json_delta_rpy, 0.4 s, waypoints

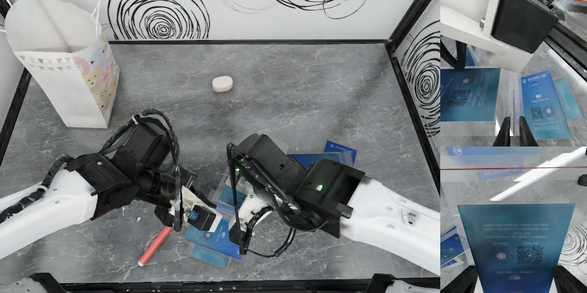R 235 -72 152, 50 19 -85, 31 87 38, 79. L 180 15 131, -9 -75 -66, -81 44 -39, 10. Camera 3 1 721, 47 -1 -88, 0 -100 1

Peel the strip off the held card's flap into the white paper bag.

{"right": {"position": {"x": 0.3, "y": -0.1, "z": 0.5}, "rotation": {"roll": 0.0, "pitch": 0.1, "yaw": -0.1}, "grip": 0.70}, "left": {"position": {"x": -5.0, "y": -2.4, "z": 6.8}, "grip": 0.00}}
